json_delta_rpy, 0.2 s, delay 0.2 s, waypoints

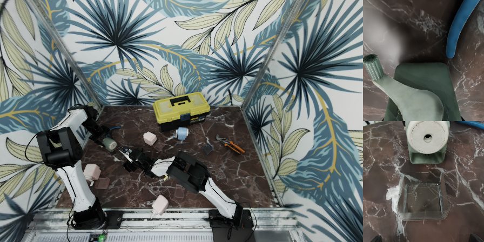R 298 238 25, 44 76 -48, 86 -51 -1, 79. L 381 370 65, -13 -26 -96, 87 -50 1, 55. Camera -42 -63 801, 62 -2 -78, -1 -100 1

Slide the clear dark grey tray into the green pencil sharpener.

{"right": {"position": {"x": 0.4, "y": 2.0, "z": 2.0}, "rotation": {"roll": 1.1, "pitch": -1.2, "yaw": -0.5}}, "left": {"position": {"x": -2.3, "y": 4.3, "z": -6.9}, "rotation": {"roll": 0.3, "pitch": -0.2, "yaw": -0.1}, "grip": 0.16}}
